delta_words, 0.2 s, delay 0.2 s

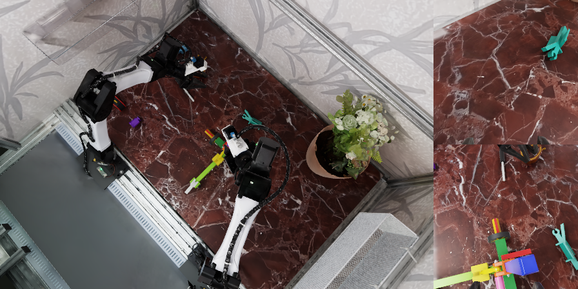R 49 898 196, -35 69 63, 86 -3 52, 36. L -52 1058 492, 85 51 -12, -6 -13 -99, 44. Camera 1166, 0 98 21, 100 0 0

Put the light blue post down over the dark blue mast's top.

R right 0 tipaway 0 open 1 L left 23 down 12 away 61 tipaway 1 ccw 10 tipleft 1 open 1
